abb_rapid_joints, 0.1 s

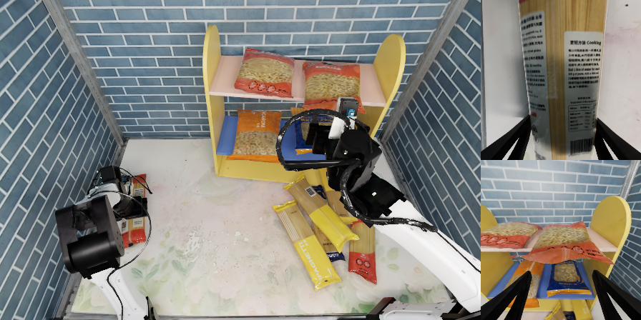R joints 35 75 75 0 42 -1, 391 -173 427, 99 -13 -2, -13 -99 2, 84. L joints 21 109 68 -34 2 9, 368 438 14, 25 6 -97, 19 -98 -1, 80. Camera -114 59 882, 64 0 -77, -1 -100 -1
T_ROB_R: MoveAbsJ [34.5,75.2,75.5,-0.2,42.1,-1.4], vmax, fine, tool0;
T_ROB_R: g_MoveTo 84.2;
T_ROB_L: MoveAbsJ [21.0,109.2,67.9,-33.6,2.4,9.5], vmax, fine, tool0;
T_ROB_L: g_MoveTo 79.9;

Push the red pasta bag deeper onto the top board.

T_ROB_R: MoveAbsJ [31.6,78.1,78.6,-0.7,38.2,-1.3], vmax, fine, tool0;
T_ROB_R: g_MoveTo 72.7;
T_ROB_L: MoveAbsJ [19.9,102.4,70.7,-46.6,6.2,8.2], vmax, fine, tool0;
T_ROB_L: g_MoveTo 69.3;
